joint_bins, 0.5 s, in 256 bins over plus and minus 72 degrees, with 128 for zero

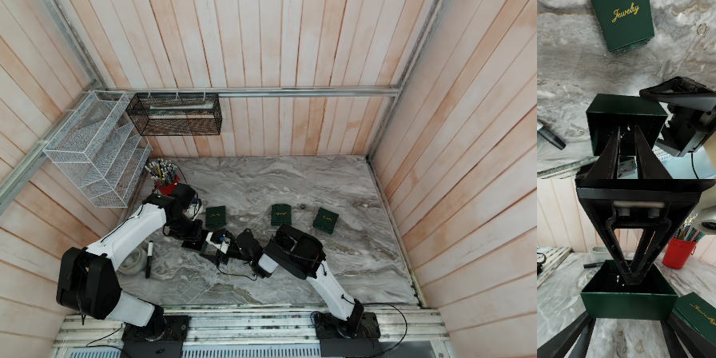R joints 56 130 53 70 -19 -8, 257 168 69, 26 96 -11, 96 -25 9, 79. L joints -17 88 66 -62 7 -8, 267 202 108, 6 -15 -99, -17 -98 14, 18. Camera -116 -65 913, 63 0 -78, -1 -100 -1

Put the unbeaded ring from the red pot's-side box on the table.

128 128 128 128 127 128 204 129 128 127 129 128 128 5
